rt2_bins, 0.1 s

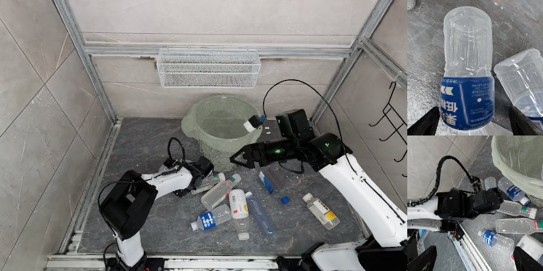R 255 -48 334, 20 79 -58, 56 -58 -59, 89. L 325 160 50, 46 32 -83, 75 -64 17, 80. Camera -115 74 874, 65 -1 -76, 0 -100 1

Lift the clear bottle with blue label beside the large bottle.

0 128 128 128 128 128 128 5 129 128 125 128 128 128 33
